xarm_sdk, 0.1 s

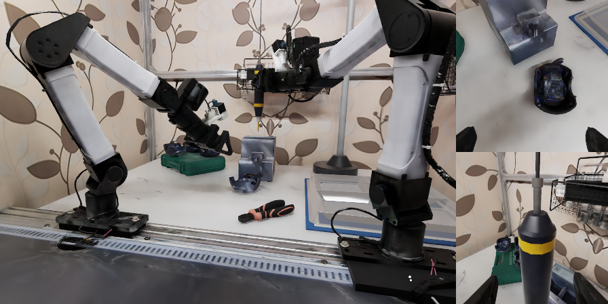R 398 -10 341, 73 68 -2, 68 -73 -1, 70. L 292 116 142, 67 -38 -64, -51 -86 -2, 96. Camera -508 -114 287, 96 23 -18, 24 -97 0
right.set_servo_cartesian([398.2, -10.0, 340.6, -164.2, -88.9, 27.0])
right.set_gripper_position(614)
left.set_servo_cartesian([291.7, 115.5, 141.6, -178.3, -50.4, -31.9])
left.set_gripper_position(844)

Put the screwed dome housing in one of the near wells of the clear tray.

right.set_servo_cartesian([383.0, -20.1, 326.3, -171.6, -85.8, 31.9])
right.set_gripper_position(615)
left.set_servo_cartesian([324.5, 129.8, 151.8, -176.4, -47.6, -35.1])
left.set_gripper_position(850)
